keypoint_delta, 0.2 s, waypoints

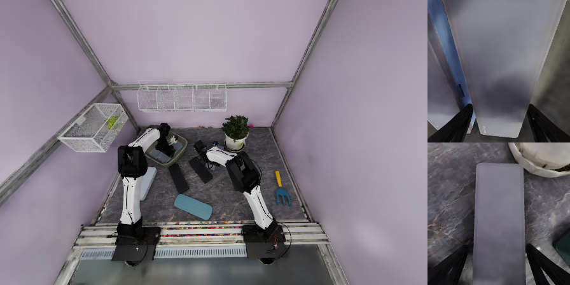R -8 773 483, 19 87 45, 92 -1 -38, 89. L -335 762 525, -6 100 2, 85 6 -52, 79. Camera 794, 0 77 63, 100 0 0

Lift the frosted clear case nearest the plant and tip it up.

R501500499498500502498501501 L500500500504500498496500502
